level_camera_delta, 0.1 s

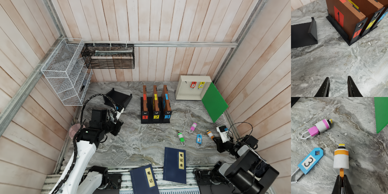R 452 834 327, -28 68 68, 94 5 34, 5. L -136 685 364, 37 70 61, 85 1 -53, 28. Camera 878, 1 78 62, 100 -1 0

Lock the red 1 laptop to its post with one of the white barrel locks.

R507485511507499496495 L500500500500500500499
